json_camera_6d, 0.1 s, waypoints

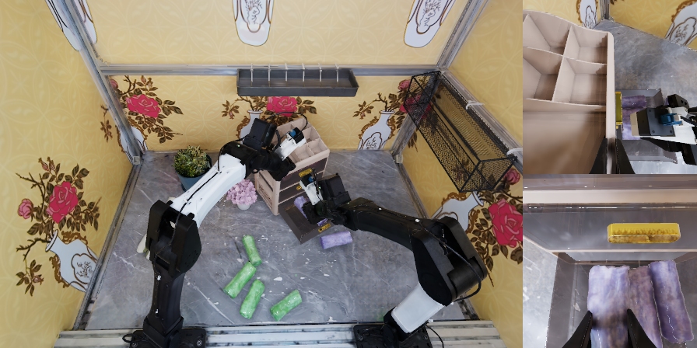R 158 116 934, -34 8 94, 86 -39 35, 28. L 93 -25 850, 67 12 73, 50 66 -56, 8. Camera 885, 1 -65 -76
{"right": {"position": [0.158, 0.116, 0.934], "rotation": [-0.389, -0.919, -0.065, 0.855, -0.386, 0.345], "gripper": 0.028}, "left": {"position": [0.093, -0.025, 0.850], "rotation": [0.547, -0.746, -0.380, 0.503, 0.655, -0.563], "gripper": 0.008}}

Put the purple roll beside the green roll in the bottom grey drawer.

{"right": {"position": [0.157, 0.139, 0.966], "rotation": [-0.402, -0.914, -0.059, 0.850, -0.396, 0.347], "gripper": 0.000}, "left": {"position": [0.092, -0.029, 0.857], "rotation": [0.531, -0.763, -0.369, 0.539, 0.640, -0.547], "gripper": 0.000}}
